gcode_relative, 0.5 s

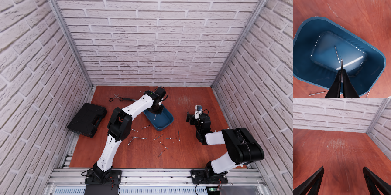R 386 -297 91, 93 -9 -36, -6 -99 10, 89. L 396 -18 93, 20 -20 -96, -46 -88 9, 3. Camera -115 71 882, 64 -1 -77, -1 -100 1

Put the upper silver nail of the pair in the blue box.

T1 G91 G1 X0.0 Y0.0 Z0.0 A0.0 B0.0 C0.0 S89.0
T2 G91 G1 X-0.5 Y0.2 Z-0.7 A0.1 B0.1 C0.1 S0.4
